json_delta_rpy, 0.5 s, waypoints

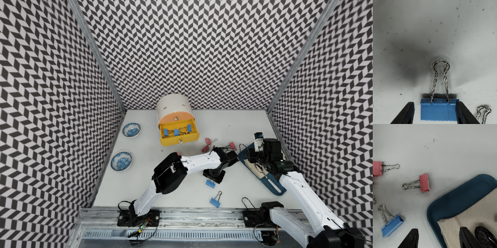R 295 -276 152, 70 7 -71, 10 -99 0, 46. L 189 -67 35, -2 4 -100, -49 -87 -3, 45. Camera -103 64 880, 63 1 -78, 1 -100 -1

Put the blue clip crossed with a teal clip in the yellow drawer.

{"right": {"position": {"x": -0.1, "y": 0.0, "z": 0.0}}, "left": {"position": {"x": 2.7, "y": -6.3, "z": -25.0}, "rotation": {"roll": -1.4, "pitch": -0.7, "yaw": 0.0}, "grip": 0.43}}
